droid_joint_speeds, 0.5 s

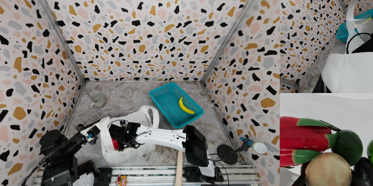R joints 73 122 101 -59 7 52, 155 123 84, 17 14 -98, 35 -93 -7, 63. L joints 24 19 38 -37 56 52, 184 233 303, 82 -55 -16, -53 -61 -59, 6. Camera -54 60 794, 64 -2 -77, -1 -100 1

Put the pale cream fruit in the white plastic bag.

[-0.01, -0.01, -0.01, 0.01, 0.00, -0.01, 0.49, 0.00, 0.00, 0.00, 0.00, 0.00, 0.00, 1.00]
